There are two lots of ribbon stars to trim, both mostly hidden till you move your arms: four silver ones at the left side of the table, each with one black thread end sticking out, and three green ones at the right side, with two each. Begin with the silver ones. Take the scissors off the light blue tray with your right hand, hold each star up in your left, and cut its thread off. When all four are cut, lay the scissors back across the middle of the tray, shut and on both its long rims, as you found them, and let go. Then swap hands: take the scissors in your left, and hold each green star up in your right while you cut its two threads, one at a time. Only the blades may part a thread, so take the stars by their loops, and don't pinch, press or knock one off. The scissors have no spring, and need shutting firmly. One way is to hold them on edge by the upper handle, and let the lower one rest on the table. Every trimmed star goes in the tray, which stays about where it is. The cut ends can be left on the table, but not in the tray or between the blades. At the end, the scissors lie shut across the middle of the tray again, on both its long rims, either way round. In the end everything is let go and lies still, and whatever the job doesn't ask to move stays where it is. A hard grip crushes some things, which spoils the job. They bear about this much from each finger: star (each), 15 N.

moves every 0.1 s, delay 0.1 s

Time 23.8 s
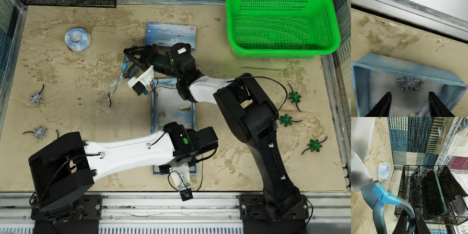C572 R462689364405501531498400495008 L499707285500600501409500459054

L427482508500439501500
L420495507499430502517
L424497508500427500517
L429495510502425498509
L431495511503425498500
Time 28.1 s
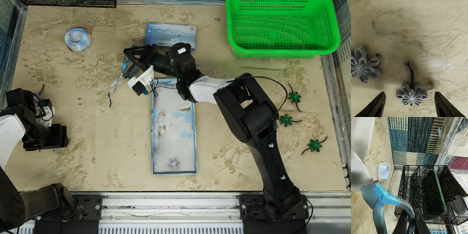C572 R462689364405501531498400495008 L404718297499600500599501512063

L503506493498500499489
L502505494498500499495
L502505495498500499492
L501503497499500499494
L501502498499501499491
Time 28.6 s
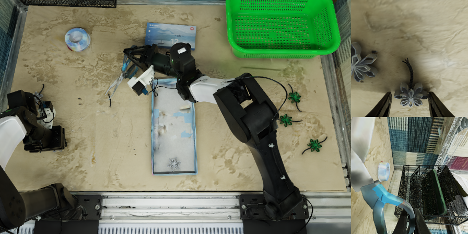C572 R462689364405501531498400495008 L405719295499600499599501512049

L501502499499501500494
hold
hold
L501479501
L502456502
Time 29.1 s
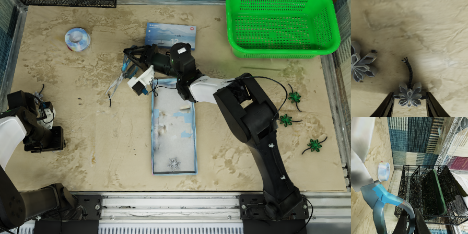C572 R462689364405501531498400495008 L405718295500600498599501512046

L507450513500517503500
L513452524502535506500
L522471528500554508500
L525483531500564510500
L524489537503569512500
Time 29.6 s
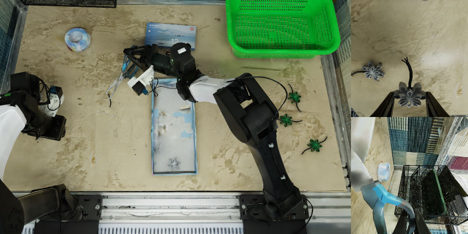C572 R462689364405501531498400495008 L411706306494600503594507468046

L523489544507572511500
L523487551511574510500
L524486557514576508500
L526486558516577505500
L529485559517579502500
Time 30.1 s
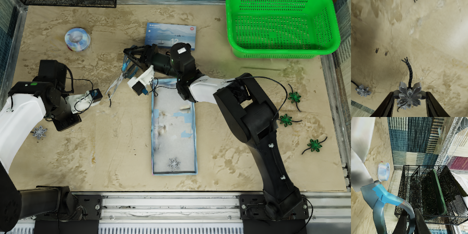C572 R462689364405501531498400495008 L422705322494598518523519405046

L532486558516572499500
L535486558515565497500
L533488554512545496500
L532490549510528496500
L525490533507515497500
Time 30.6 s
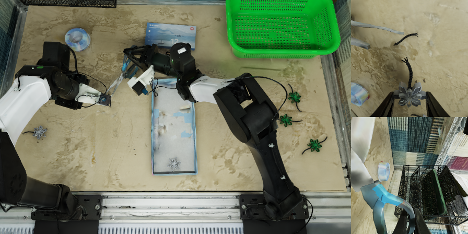C572 R462689364405501531498400495008 L431705341509596527465528410046

L518490520505508497500
L511489510504504497500
L509490508504503496500
L508490508503502496500
L508490508503502496500
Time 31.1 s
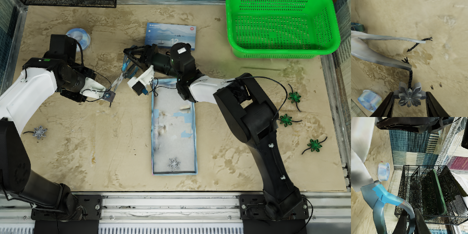C572 R462689364405501531498400495008 L434704343511595528462530413046

L507491507503501497500
L505495504
L504498501
L502498501
hold
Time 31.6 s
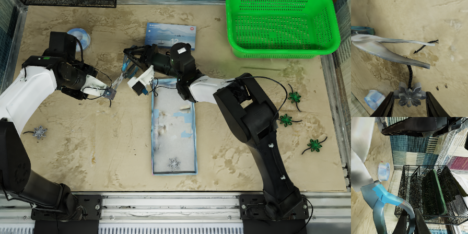C572 R462689364405501531498400495008 L435702344513595529461532414046

hold
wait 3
L506498497
L513497494
L518497491
L517497489
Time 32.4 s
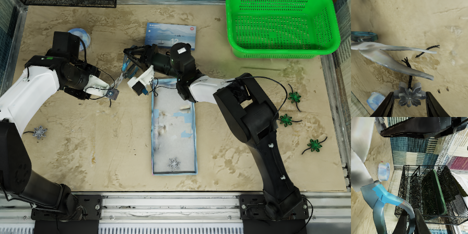C572 R462689364405501531498400495008 L441702343515594529460533415046

R500506500492501502493 L507498490
R500513500484501503494 L499500492500497502500
R500519500477501505493 L494502494500497502500
R501521500474501505493 L493503494500497502500
R501523500473501505494 L494503494500497502500
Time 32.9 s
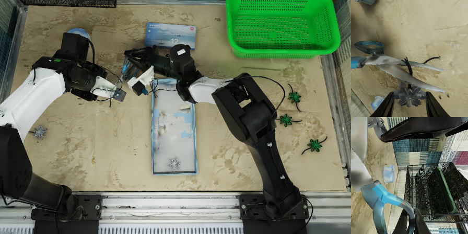C572 R462694364405503532501401512008 L443701342516594529460533414046

R501526499473501504493 L494501495500498502500
R502535497476501499494 L495500498
R504544495479501495493 L497498500
R506558491479501490493 L498499500
R508574487476500486494 L498499500
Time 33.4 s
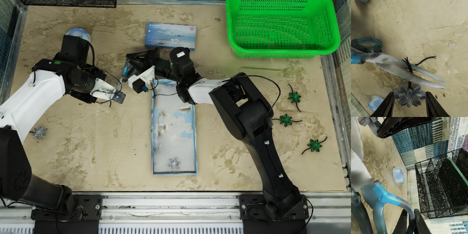C572 R462698364406505533506405532008 L442701341514594530461533414046

R511586483474500482493
R513597479471500479493
R514597478472500479494 L500502499
R514596478472500479494 L501502499
R514596478473499479493 L495502501
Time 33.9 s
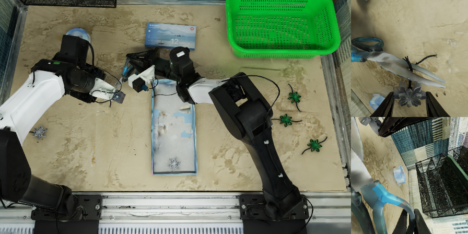C572 R462698365406505533506406533007 L442701342513594530461533414046

R514596477473499479493 L489502504
R514596477473499479493 L480502509
R514596478473500479494 L475502512
R514596478473500479493 L484501511
R514596478473500479494 L496502508499504499500
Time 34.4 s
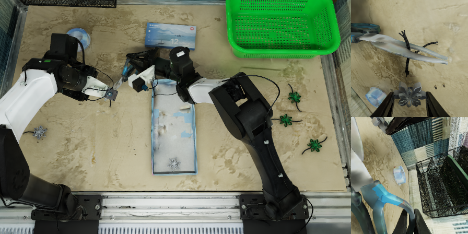C572 R462698365406505533506406533007 L433701344511594532464534413046

R514596477473499479494 L504503504498504498500
R514596477473499479493 L505504502498504498500
R514596477473499479494 L505504502498503498500
R514596478473500479493 L505504502498503498500
R514596478473500479494 L504503502498502499500
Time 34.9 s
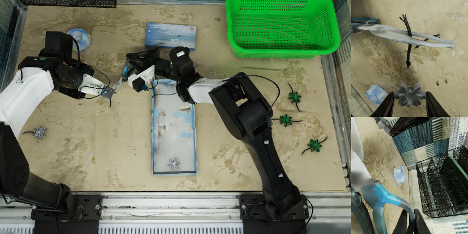C572 R462698365406505533506406533007 L433701345512594531463534414046

R514596478473500479494 L503501501
R514596477473499479493
R514596477473499480494
R514596477473499479494
R514596477473500479494
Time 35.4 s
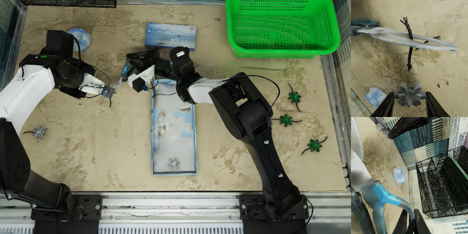C572 R462698365406505533506406533007 L434701345513594530462533414046

R514596478473500479493
R514596478473500479494
R514596477473499479494
R510573482480499484494 L493499476493496502500
R506551488486499489493 L486498451487493505500
R504533491491500493494 L482496431481490507500
R502516494496500496494 L479494419479487509500
R502508495498500498494 L488495421478487509500
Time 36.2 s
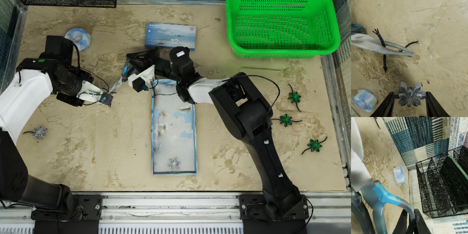C572 R462698365406505533506406533007 L432700331509598518465520408046

R501498496501500500494 L497499425477487509500
R501493496508499498494 L517502435482489507500
R501487496515499496494 L530502442488490506500
R501482496521499495494 L545502453494490505500
R501477496525499494494 L553501463497489504500
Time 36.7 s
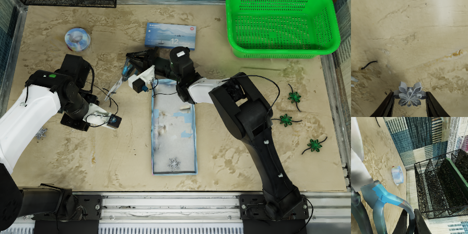C572 R462697365405504532503402521007 L445700308502600501469501405046

R501474496526499494493 L557502471499487504500
R501471496527499495494 L558504474499486504500
R501472496520500497494 L559504479500485504500
R501473496514500499494 L562502484501485504500
R501474496509500500494 L563501486502485503500
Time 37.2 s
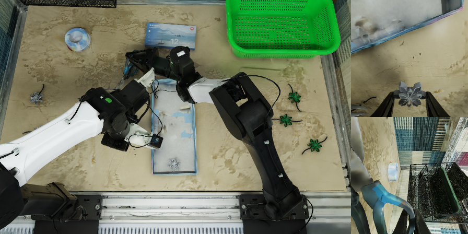C572 R462696365405503532496400500007 L474701297500600498472499404046

R501475496506500501494 L563501486503485503500
R501476496505500502494 L548508489502487503500
R501476496504500502494 L535514492502489503500
R500477497503500502494 L514525499502490503500
R499483498503500502494 L504533503503492502500
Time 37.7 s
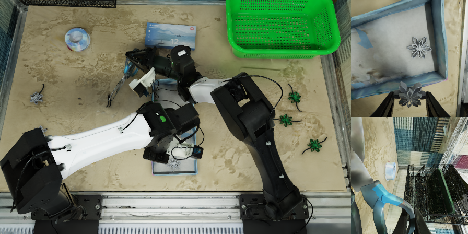C572 R462691365405501532498400495007 L493706292499600498480498402046

R499493498 L499535505503495501500
R499503498 L495537504503497501500
R499506498 L496529505503497501500
R499505499 L497521505503498501500
R499503500 L497513506503498501500
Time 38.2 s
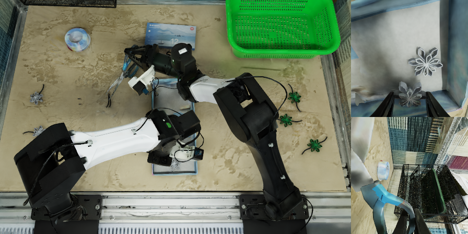C572 R462689364405500532498400494007 L493716292499600499482498402046

R500500500 L495510505503498501500
L493509503502498502500
L491508502502498503500
L491507502502498503500
L490507502502498504500
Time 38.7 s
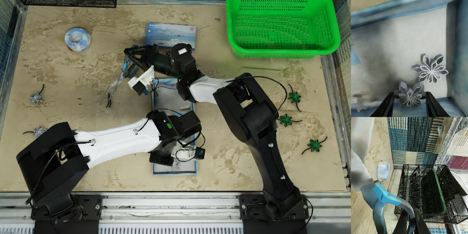C572 R462689364405500532498400494007 L494716292500600499482499402046

L490507501501498504500
L492505501501498503500
L494504501
L494503501
L495503500
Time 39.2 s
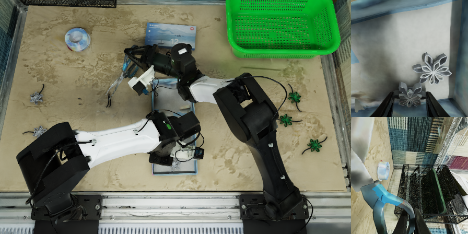C572 R462689364405500532498400494007 L493718293499600501484500401046

L496502499
hold
L502498501
L503497501
L503497501
L503497501
L503497501
L503497501
L503497501
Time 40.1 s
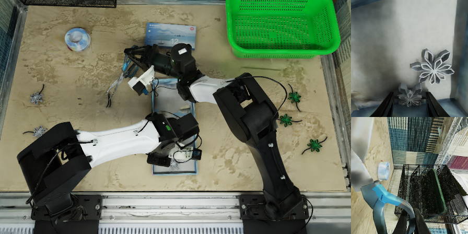C572 R462689364405500532498400495007 L491719292497600501484500401046

L503498501
L502499500
hold
hold
hold
L500499500500500500509
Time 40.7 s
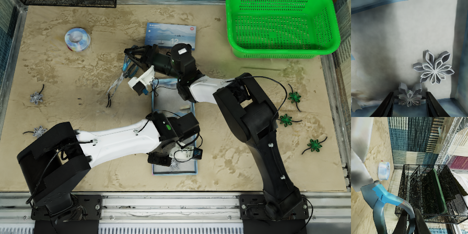C572 R462689364405500532498400495007 L492718293497600501484501401046

L500499499500500500509
L500477499500500500506
L500455500
L486449503500487499500
L469452503501473499500
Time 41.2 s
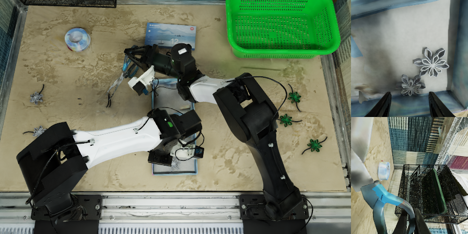C572 R462689364405500532498400495007 L493710294498600501485501401054

L443472502499454500500
L428491504498441502500
L420503503497432503516
L424505504498429502516
L428503506500428500509
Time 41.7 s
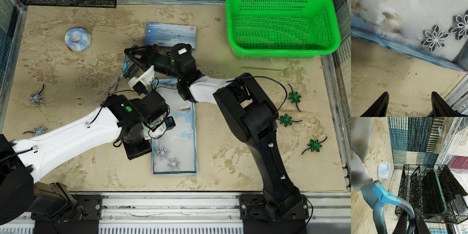C572 R462689364405500532498400495007 L463704298497600499562501421070

L430502506501428500500
L430503507501428500500
L431504506501429500500
L431505505501430501500
L431505505501430501500
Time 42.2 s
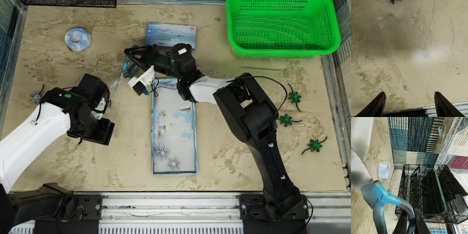C572 R462689364405500532498400495007 L435704301499600498600501498070

L432505506501431501500
L432506507501431501500
L432507508501432501500
L432507510501432501500
L433506514502432502500
